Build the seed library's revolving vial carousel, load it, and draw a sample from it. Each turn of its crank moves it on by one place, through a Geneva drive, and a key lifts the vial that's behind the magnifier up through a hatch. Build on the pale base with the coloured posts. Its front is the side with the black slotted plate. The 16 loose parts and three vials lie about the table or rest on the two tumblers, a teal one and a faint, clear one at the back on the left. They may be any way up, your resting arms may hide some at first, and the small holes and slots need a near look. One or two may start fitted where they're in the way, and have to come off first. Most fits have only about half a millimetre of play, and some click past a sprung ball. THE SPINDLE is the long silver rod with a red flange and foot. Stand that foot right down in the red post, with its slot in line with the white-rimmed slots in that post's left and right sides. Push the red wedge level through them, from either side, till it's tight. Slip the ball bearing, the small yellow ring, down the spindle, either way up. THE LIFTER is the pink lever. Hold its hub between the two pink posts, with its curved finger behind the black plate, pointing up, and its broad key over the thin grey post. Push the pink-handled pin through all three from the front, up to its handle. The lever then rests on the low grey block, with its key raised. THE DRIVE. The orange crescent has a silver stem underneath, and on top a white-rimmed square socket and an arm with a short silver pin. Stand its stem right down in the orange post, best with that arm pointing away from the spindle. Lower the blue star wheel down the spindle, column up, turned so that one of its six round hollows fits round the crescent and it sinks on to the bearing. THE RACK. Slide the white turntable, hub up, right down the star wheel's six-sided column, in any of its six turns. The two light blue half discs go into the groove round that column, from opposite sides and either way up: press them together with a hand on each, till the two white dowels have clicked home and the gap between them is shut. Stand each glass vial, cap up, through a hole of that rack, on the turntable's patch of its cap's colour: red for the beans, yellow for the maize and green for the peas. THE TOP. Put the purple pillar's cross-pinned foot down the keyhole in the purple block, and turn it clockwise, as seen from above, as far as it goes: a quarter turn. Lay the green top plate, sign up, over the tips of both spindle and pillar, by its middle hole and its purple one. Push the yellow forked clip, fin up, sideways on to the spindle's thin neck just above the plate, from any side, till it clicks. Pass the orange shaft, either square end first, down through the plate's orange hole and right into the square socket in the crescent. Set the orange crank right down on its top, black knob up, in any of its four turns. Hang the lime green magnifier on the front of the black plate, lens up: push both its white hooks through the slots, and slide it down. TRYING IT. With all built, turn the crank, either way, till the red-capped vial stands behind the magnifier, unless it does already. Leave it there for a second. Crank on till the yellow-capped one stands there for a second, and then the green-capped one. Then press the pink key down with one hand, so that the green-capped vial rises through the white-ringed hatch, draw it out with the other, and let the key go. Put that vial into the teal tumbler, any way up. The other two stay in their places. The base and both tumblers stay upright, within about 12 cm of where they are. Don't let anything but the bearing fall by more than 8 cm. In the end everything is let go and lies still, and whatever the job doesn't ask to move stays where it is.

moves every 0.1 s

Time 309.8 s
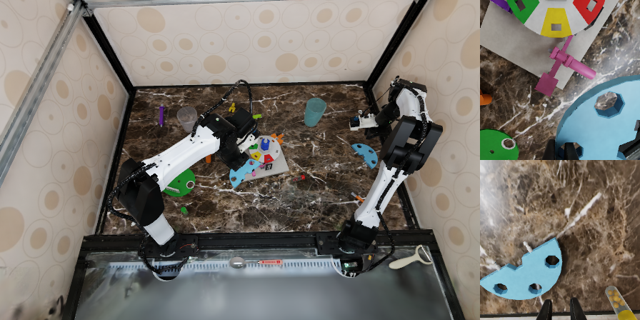C562 R622715389486599500503500600017 L493693348515598510569497428008

L499477537497478504493
L498484533497479504493
L497492534498479503493
L498499535499480503493
